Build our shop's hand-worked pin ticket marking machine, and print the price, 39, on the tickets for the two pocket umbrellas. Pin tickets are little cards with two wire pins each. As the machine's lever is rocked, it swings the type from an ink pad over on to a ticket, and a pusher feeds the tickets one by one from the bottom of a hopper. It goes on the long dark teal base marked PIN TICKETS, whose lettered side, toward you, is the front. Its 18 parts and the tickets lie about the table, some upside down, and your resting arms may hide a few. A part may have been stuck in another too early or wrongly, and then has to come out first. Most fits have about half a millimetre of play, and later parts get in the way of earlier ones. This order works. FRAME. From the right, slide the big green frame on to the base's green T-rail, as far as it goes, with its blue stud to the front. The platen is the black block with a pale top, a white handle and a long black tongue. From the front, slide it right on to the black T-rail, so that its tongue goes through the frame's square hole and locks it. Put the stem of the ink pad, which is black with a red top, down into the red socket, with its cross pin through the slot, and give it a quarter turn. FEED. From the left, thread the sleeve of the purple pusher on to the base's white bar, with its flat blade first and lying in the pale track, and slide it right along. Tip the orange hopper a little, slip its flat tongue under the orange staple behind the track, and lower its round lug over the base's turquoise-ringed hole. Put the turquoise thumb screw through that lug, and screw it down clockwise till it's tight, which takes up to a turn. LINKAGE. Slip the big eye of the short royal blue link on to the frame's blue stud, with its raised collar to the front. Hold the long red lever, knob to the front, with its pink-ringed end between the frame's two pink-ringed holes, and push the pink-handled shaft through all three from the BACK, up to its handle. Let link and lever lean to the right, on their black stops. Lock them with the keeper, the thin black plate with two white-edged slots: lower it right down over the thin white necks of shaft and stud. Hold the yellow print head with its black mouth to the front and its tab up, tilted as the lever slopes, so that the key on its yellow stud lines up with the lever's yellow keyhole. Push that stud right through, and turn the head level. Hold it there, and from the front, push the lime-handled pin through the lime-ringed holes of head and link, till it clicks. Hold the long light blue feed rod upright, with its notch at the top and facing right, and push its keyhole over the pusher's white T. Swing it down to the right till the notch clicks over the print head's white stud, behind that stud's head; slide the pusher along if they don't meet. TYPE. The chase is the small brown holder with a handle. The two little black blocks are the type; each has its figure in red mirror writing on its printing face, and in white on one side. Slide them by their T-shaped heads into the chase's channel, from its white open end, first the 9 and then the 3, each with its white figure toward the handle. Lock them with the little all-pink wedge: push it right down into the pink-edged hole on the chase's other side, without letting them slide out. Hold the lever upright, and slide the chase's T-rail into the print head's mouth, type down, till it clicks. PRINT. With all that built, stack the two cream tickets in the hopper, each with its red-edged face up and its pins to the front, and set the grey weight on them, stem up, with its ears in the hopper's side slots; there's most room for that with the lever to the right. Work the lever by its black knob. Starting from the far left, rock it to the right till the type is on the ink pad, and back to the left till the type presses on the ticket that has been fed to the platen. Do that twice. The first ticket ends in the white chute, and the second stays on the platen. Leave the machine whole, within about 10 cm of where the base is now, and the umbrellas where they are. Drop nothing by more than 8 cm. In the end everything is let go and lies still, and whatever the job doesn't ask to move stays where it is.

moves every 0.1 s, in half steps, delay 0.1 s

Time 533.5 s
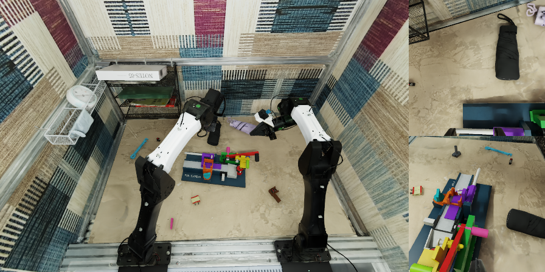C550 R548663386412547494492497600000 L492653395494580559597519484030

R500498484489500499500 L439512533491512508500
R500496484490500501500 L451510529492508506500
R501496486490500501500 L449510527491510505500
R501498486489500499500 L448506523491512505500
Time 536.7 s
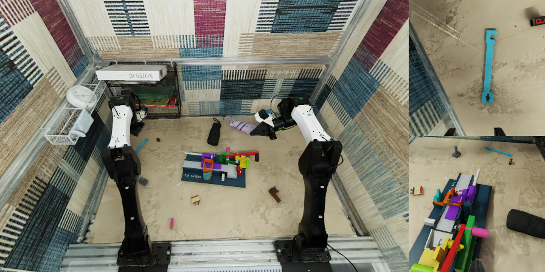C550 R548663386412547494492497600000 L405680402479596519589527464030

R501500489489500499500 L496548498490506488500
R502500487490500501500 L494542500492504488500
R501500489490500501500 L496536498494504490500
R500500487490500501500 L502530499494504490500
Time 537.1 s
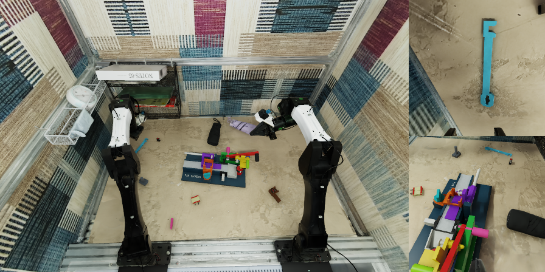C550 R548663386412547494492497600000 L404687402481597513589523461030

R500500487490500501500 L506528500494504490500
R500500487490500501500 L507530499494502490500
R500500487490500501500 L507524499497502490500
R500500487490500501500 L507510499499502490500
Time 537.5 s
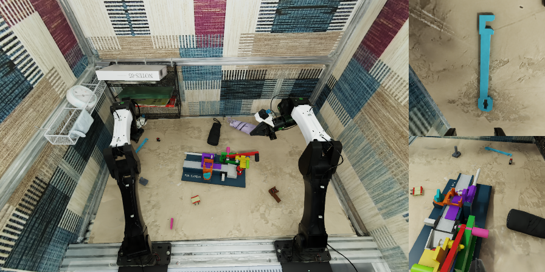C550 R548663386412547494492497600000 L404692401481598508589520460030

R500500487492500499500 L507510499499502490500
R500500487492500499500 L507512502499502490500
R500500487492500499500 L507516502499502490500
R501500489492500499500 L507516502499502490500
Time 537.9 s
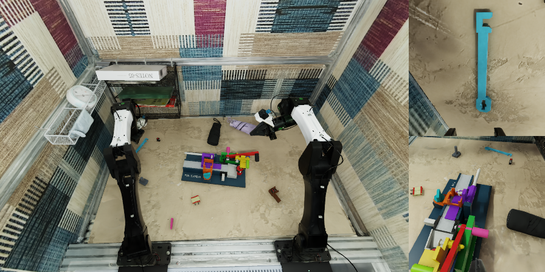C550 R548663386412547494492497600000 L404694401482598507589520460030

R500500487492500499500 L507510502501502492500
R500500487490500501500 L507506502501502492500
R501500489492500499500 L507506502502502490500
R501500489492500499500 L505504503502502490500
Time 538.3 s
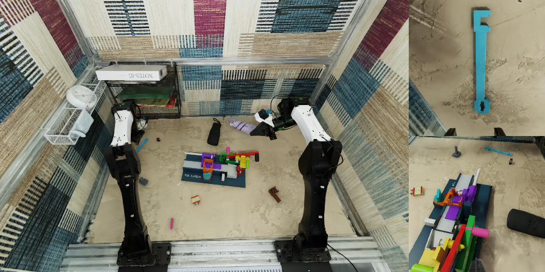C550 R548663386412547494492497600000 L404694401482598506589519460030

R501500489492500499500 L505504503502502490500
R501500489492500499500 L504498505504502492500
R501500489492500499500 L503498503
R501498489492500499500 L501498504
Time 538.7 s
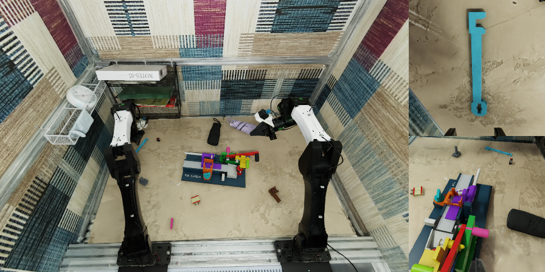C550 R548663386412547494492497600000 L405695401486599507590516459030

R500500487492500499500 L501498504
R500498487492500499500
R501500489492500499500
R501498489492500499500
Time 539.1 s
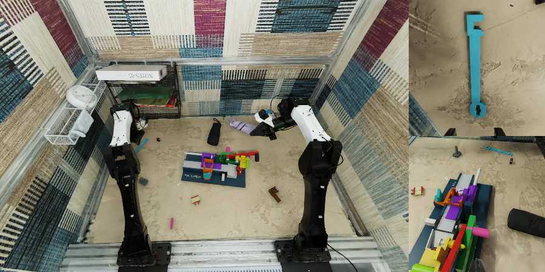C550 R548663386412547494492498600000 L405695401487599507590515459030

R501496489492500499500
R501496489492500499500
R501496489492500499500
R501496489492500499500
R501496489492500499500
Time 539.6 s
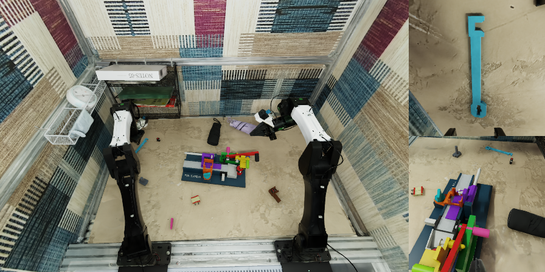C550 R548663386412547494492498600000 L405695401487599508590515459030

R501496489492500499500
R501498489492500499500
R500500487490500501500
R500502487490500501500
R500502487490500501500
R500502487490500501500 L495520510503500503500
R500500487490500501500 L490538519505500503500
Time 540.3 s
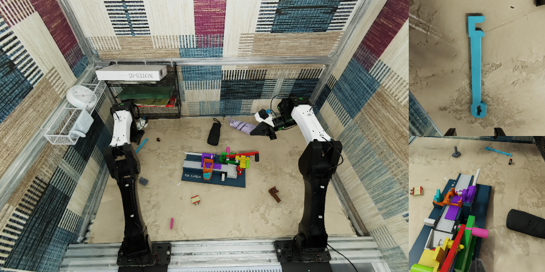C550 R548663386412547494492497600000 L405695402487599508590516459030

R500502487490500501500 L490556516
R500500487490500501500 L489560509
R500502487490500501500 L488554508
R500502487490500501500 L488542508
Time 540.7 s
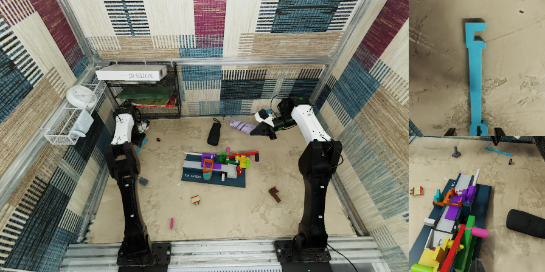C550 R548663386412547494492497600000 L404706402487599507590515459030

R500500487490500501500 L489520509507500502500
R500500487490500501500 L491518505
R500500487492500499500 L493516501
R500500487492500499500 L494514500501500502500
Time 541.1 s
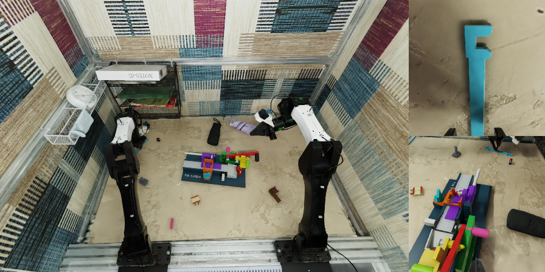C550 R548663386412547494492498600000 L403711403486599509590516459030

R500498487492500499500 L496510498
R501496489492500499500 L496504498
R501494489493500501500 L498512494
R501496489493500501500 L497516490496500501500
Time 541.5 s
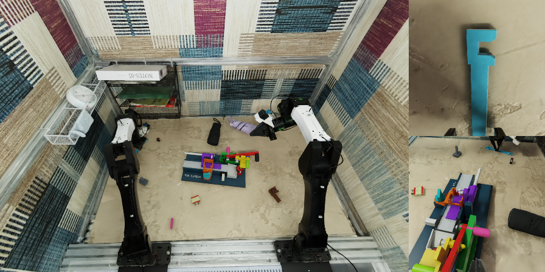C550 R548663386412547494492498600000 L403712404486598511590517460030

R499496490492500499500 L497518490
R499496490492500499500 L497512490
R499496490492500499500 L497512490
R501496489492500499500 L497512490
R501496489492500499500 L498512488
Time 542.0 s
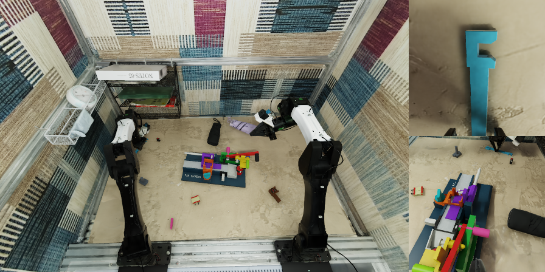C550 R548663386412547494492498600000 L402712404486598511590517460030

R501498489492500499500 L498512488494500500495
R500498487492500499500 L499510490494500500495
R500500487490500501500 L499506493497500500494
R500500487490500501500 L500502494497500500494
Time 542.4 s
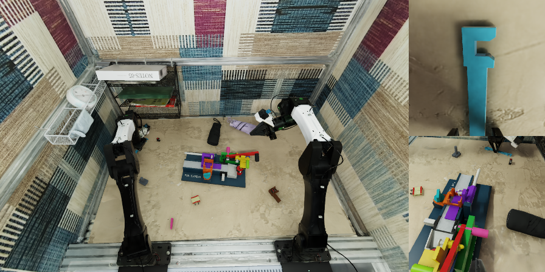C550 R548663386412547494492497600000 L402713404486599510590516459025

R500500487490500501500 L500502494497500500494
R500500487490500501500 L499502496497500500494
R501500486490500501500 L499502496497500500494
R500500487490500501500 L499502496500500500494
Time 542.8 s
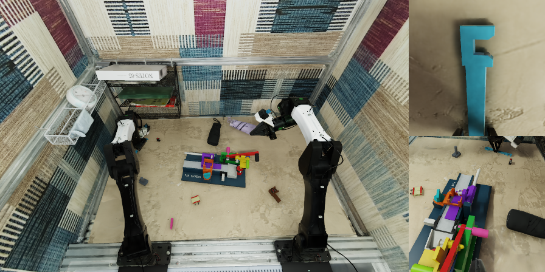C550 R548663386412547494492497600000 L403714403487599509590516459016

R500500487490500501500
R500500487490500501500
R500500487490500501500
R500500487490500501500
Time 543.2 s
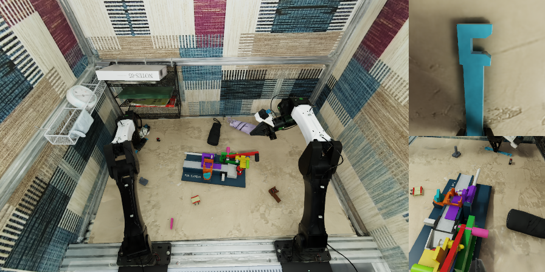C550 R548663386412547494492497600000 L403714403487599509590516459013

R500500487490500501500
R500500487490500501500
R500500487490500501500
R500500487490500501500
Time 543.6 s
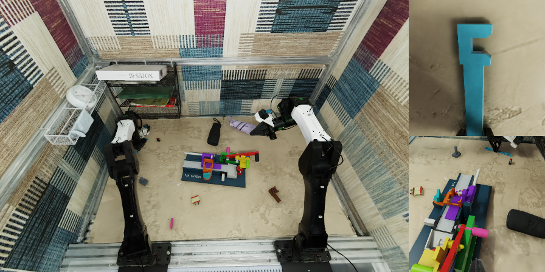C550 R548663386412547494492497600000 L403714403487599509590516459013

R500500487490500501500
R500500487490500501500
R500500487490500501500 L499500498498500501495
R500500487490500501500 L499500498498500501495
R500500487492500499500 L499500498498500501495
R500500487492500499500 L499500498498500501495
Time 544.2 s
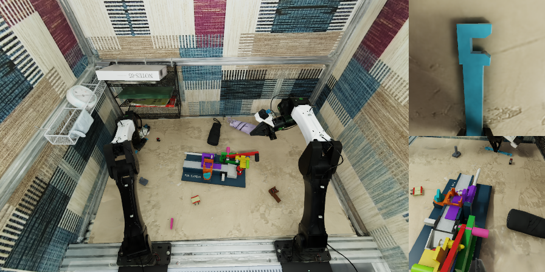C550 R548663386412547494492498600000 L403714403487599509590516459012

R501498489492500499500 L499500498498500501495
R501496489492500499500 L499500498497500500507
R501494489493500498500
R501494489492500499500
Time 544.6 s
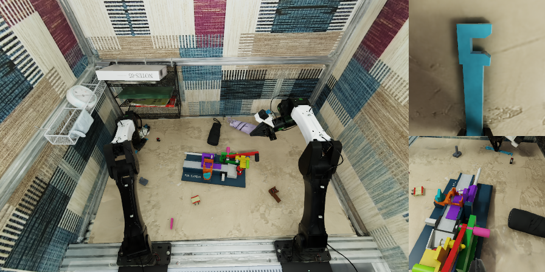C550 R548663386412547494492498600000 L403714403486599509590516459012

R501496489492500499500
R501496489492500499500
R501496489492500499500
R501496489492500499500
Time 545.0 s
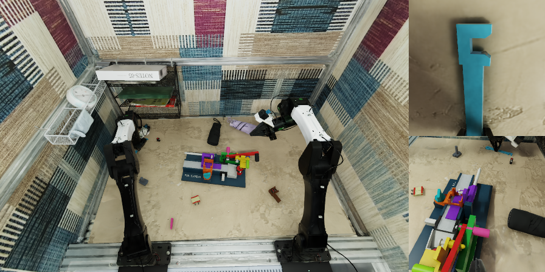C550 R548663386412547494492498600000 L402714403487599509590516459012

R501498489492500499500
R500500487490500501500
R501502486489500499500
R500502487489500499500
R500500487490500501500
R500500487490500501500
R501500486489500499500 L499482498500500500490
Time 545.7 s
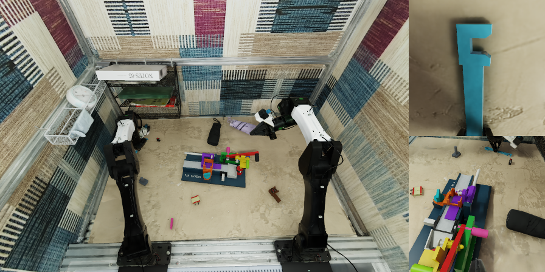C550 R548663386412547494492497600000 L402714403487599508590516459012

R500502487489500499500 L500466497498500501490
R500500487489500499500 L500458500
R501500486490500501500 L505452506504500502490
R501500486489500499500 L509462508
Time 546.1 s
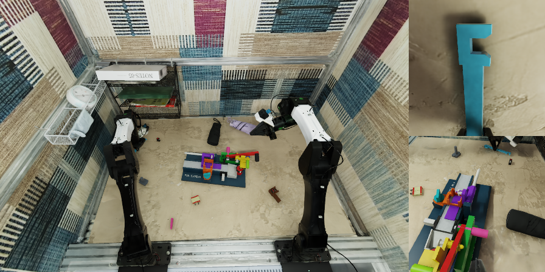C550 R548662386412547494492497600000 L401711403485599506590517459012

R501502486489500499500 L511474507
R498502486489500499500 L512476508506502498490
R501502486489500499500 L512476511509502498490
R501502486489500499500 L512474514509502498490
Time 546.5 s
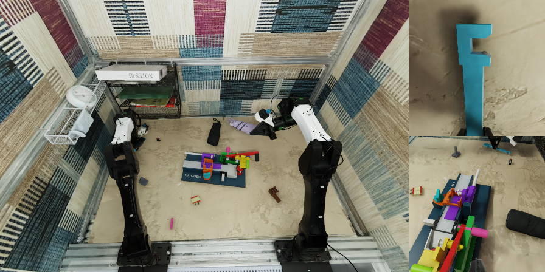C550 R548662386412547494492497600000 L401711402484599505590516459012

R501502486489500499500 L512474514509502498490
R501502486490500501500 L510476512509502498490
R501502486490500501500 L510476512509502498490
R500502487490500501500 L509476511507500499490
R498502486489500499500 L509476511507500499490
R498500486490500501500 L505478509507500499490
R501502486490500501500 L504480507
R501500486490500501500 L502486506
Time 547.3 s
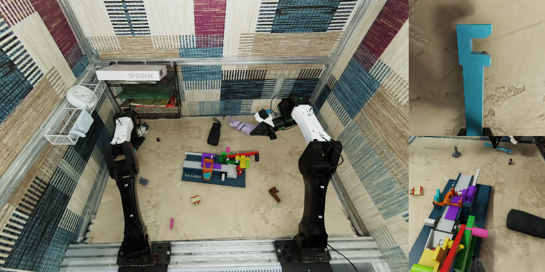C550 R548663386412547494492498600000 L401708402485599507590517459012

R501496489492500499500 L503498503
R498496488492500499500 L500508500
R501496489492500499500 L500510500
R501496489492500499500 L499510498
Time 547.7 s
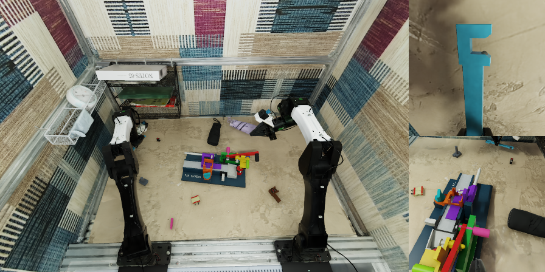C550 R548663386412547494492498600000 L401706403485598509590518460012

R501496489492500499500 L500510497
R501496489492500499500 L500510497
R501496489492500499500 L500510497
R501496489492500499500 L500510497
R500498487492500499500 L500510497
R500500487492500499500 L502510496
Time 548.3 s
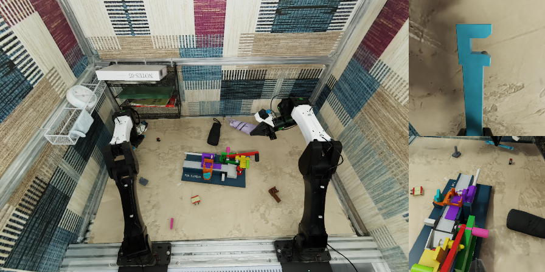C550 R548663386412547494492497600000 L401706403485598509590518460012

R500500487490500501500 L500510497
R501500486490500501500 L500510497
R500500487490500501500 L500508497
R500500487490500501500 L500508497
R500500487490500501500 L497480505505500503490
R500500487490500501500 L494452515512498505490
R500500487490500501500 L496412532527498511490
R500500487490500501500 L496370551541498515490
R500500487490500501500 L521346574556500520490
R500500487490500501500 L519364563550502518490
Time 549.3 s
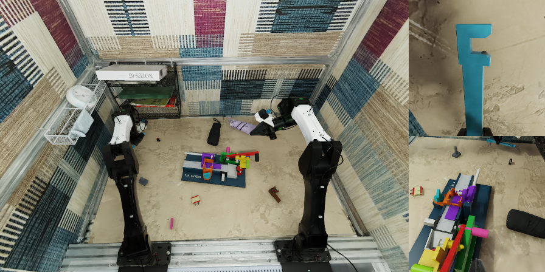C550 R548663386412547494492497600000 L402699407482597519590524463012

R500500487490500501500 L535376570552502519490
R500500487490500501500 L544408568548502517490
R500500487492500499500 L553428565545500517490
R500500487492500499500 L558426569547500515490
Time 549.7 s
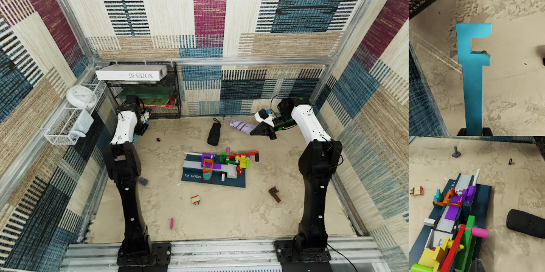C550 R548663386412547494492497600000 L411689415478590536587536465012

R500500487492500499500 L540424560543500514490
R501496489492500499500 L541414557546498511490
R501496489492500499500 L545410553550498510490
R501496489492500499500 L557406552553498510490
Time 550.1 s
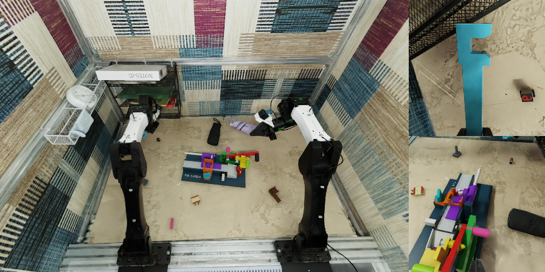C550 R548663386412547494492498600000 L421687420476585548584543467012

R501496489492500499500 L547408549549498508490
R501496489492500499500 L560404549552498506490
R501496489492500499500 L563400549555498503490
R501496489492500499500 L573398546558500501490
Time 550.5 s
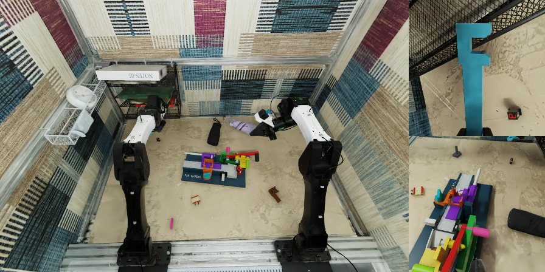C550 R548663386412547494492498600000 L431684423474577558583549472012

R500496487492500499500 L557398543552500500490
R500498487492500499500 L559390539556498498490
R500500487492500499500 L557386530557496496490
R500500487492500499500 L565388521556496495490
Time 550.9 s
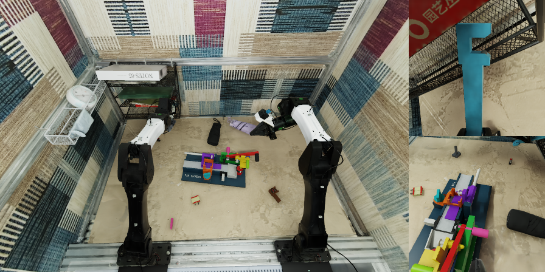C550 R548663386412547494492497600000 L443680426478568570582551476012

R500500487492500499500 L547396521549494496490
R502500487492500499500 L555388519553496492490
R502500487492500499500 L558378513558496488490
R500500487492500499500 L569374504561498485490
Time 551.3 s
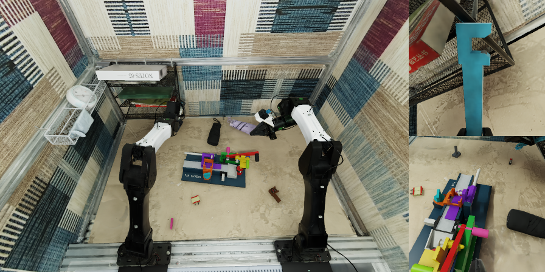C550 R548663386412547494492497600000 L453678425480560578583552482012

R500500487492500499500 L553380510553498489490
R500500487492500499500 L552382503554496486490
R501498489492500499500 L550386494554494483490
R501498489492500499500 L555388482554494480490
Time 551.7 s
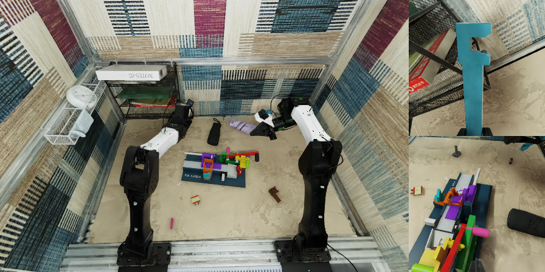C550 R548663386412547494492498600000 L464672424485548587585551487012

R501496489492500499500 L562382474556496476490
R501496489493500501500 L567374467559498474490
R500496487493500501500 L560372465558498472490
R500496487493500501500 L550372460557496468490
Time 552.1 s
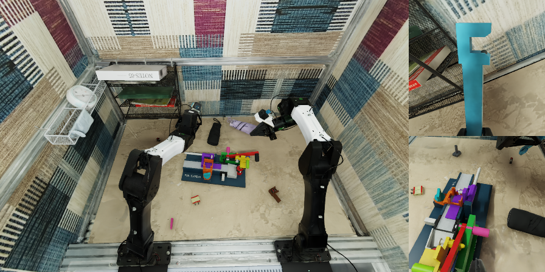C550 R548663386412548494492498600000 L477667417491535593588546491012

R498496488493500501500 L546374456555496466490
R500496487493500501500 L542380451553496466490
R501496489493500501500 L539380444553496463490
R501496489493500501500 L534382438551498462490
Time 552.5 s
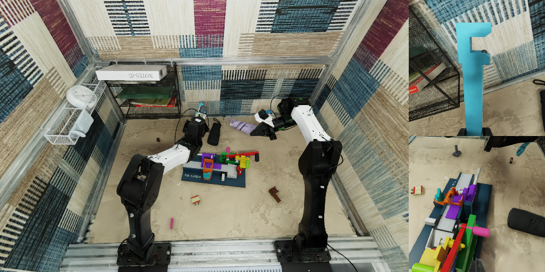C550 R548663386412548494492498600000 L487660409497521598593537495012

R499494490493500501500 L526386438549496461490
R498494488493500501500 L521386432548498457490
R498494488493500501500 L517386428548498454490
R499494490493500501500 L513394429543498455490
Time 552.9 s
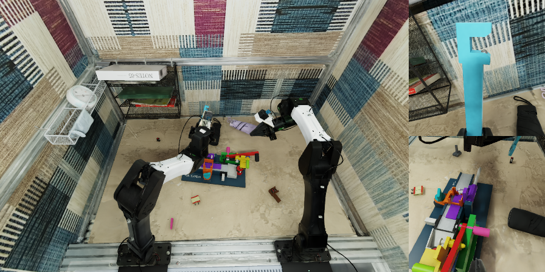C550 R548663386412548494492498600000 L494655399502508600597525496012

R499494490493500501500 L508396425542500454490
R499494490493500501500 L502398419542500451490
R499494490493500501500 L497406422538500455490
R499494490493500501500 L493406417537500451490
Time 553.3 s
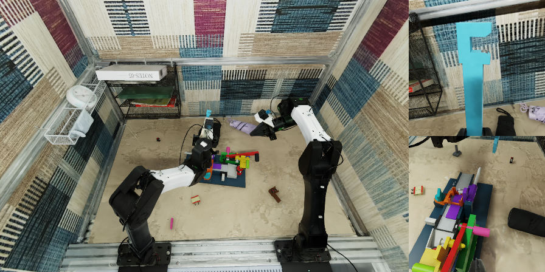C550 R548663386412548494492498600000 L498650387506496600599510495012

R499494490493500501500 L487408414537502448490
R499494490493500501500 L481416419534502450490
R501496489493500501500 L484442422526502457490
R500498487490500501500 L486468425520504462490
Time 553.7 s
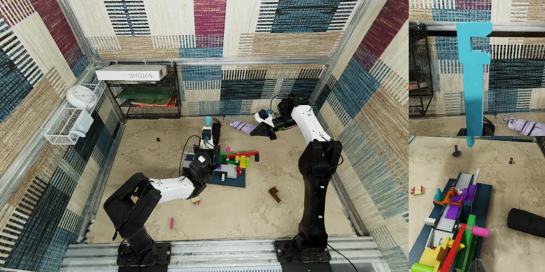C550 R548663386412548494492497600000 L499645375508485599599495492012

R500498487490500501500 L491492424514506467490
R500498487490500501500 L494514447506504479490
R500498487490500501500 L495524473502500487490
R500500487490500501500 L498540491497498497490
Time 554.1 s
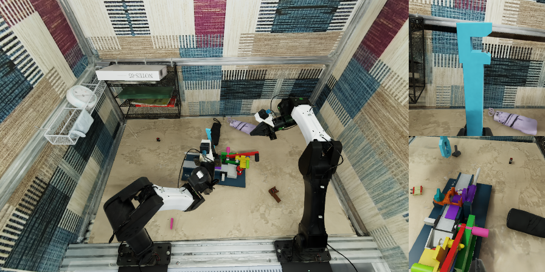C550 R548663386412548494492497600000 L501651366511484598598488487012

R500500487490500501500 L500538497
R500500487490500501500 L502550499494498505490
R500500487490500501500 L503550500495498507490
R500500487490500501500 L500546500495496507490
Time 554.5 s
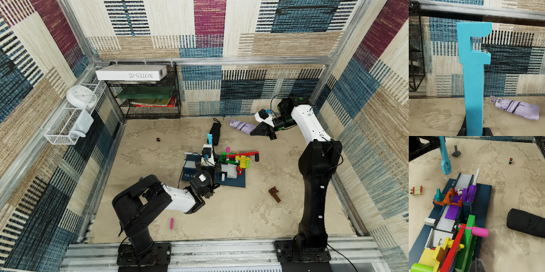C550 R548663386412547494492497600000 L502661367512491599599493487012

R500500487490500501500 L498546501495496507490
R500500487490500501500 L496534501498498504490
R500500487490500501500 L496518501
R500500487489500499500 L494514502503498497490
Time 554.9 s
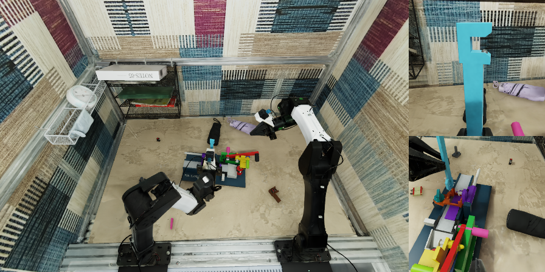C550 R548663386412547494492497600000 L503671367513497599599500487012

R500502487489500499500 L495506507505496496490
R501502486490500498500 L494506508506496495490
R502500487492500499500 L495502507506498495490
R502500487492500499500 L495492507506498492490
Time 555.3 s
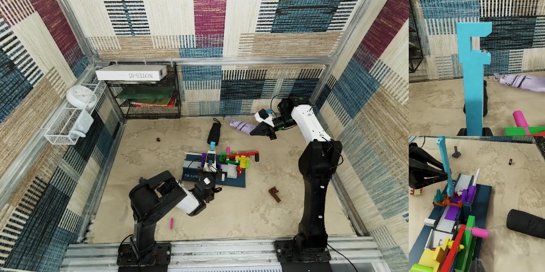C550 R548663386412547494492497600000 L504676367513499599599502487012

R500500487492500499500 L495488510506498492490
R500500487489500499500 L495488510506498492490
R500502487490500498500 L495494512508498494490
R502500487492500499500 L495492512508498494490
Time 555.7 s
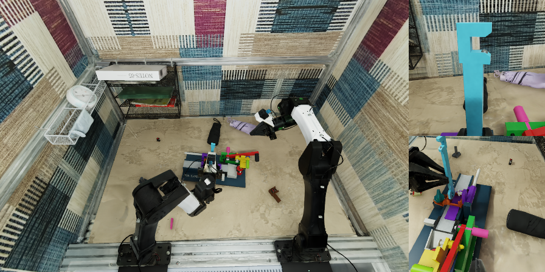C550 R548663386412547494492497600000 L504678368513500599599503487012

R501500486492500499500 L495484512508498491490
R502500487492500499500 L496474511508498491490
R500500487492500499500 L496470508509498489490
R500500487492500499500 L496470508509498489490
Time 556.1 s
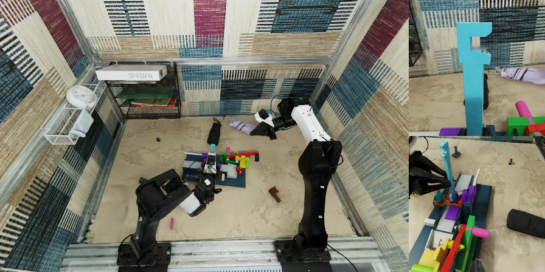C550 R548663386412547494492497600000 L503680368513501599599503487012

R500500487492500499500 L496470508509498489490
R501498489492500499500 L496474508508498491490
R501498489492500499500 L500480506506498495490
R501496489492500499500 L500488503
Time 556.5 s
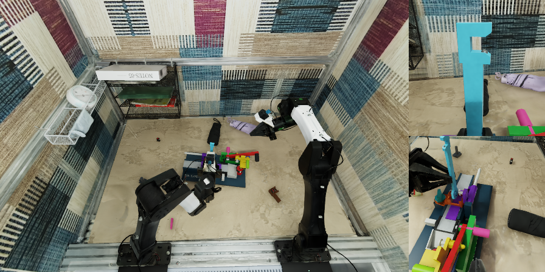C550 R548663386412547494492498600000 L503677369512497599599500488012

R501496489492500499500 L500494500
R501496489492500499500
R501496489492500499500
R501496489492500499500
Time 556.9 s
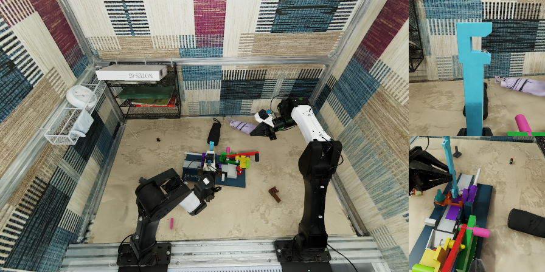C550 R548663386412547494492498600000 L503676369512496599599499488012

R501496489492500499500
R501498489492500499500
R500500487492500499500
R500500487492500499500
R500500487492500499500
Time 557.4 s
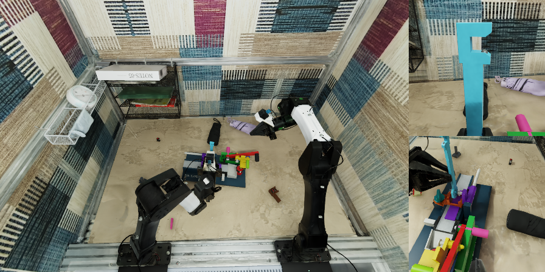C550 R548663386412547494492497600000 L503676369512496599599499488012

R500500487492500499500 L498502501498496501490
R500500487492500499500 L498504501495490504490
R501500489492500499500 L498504501495492504490
R502500487492500499500 L500502500497494503490
R500500487490500501500
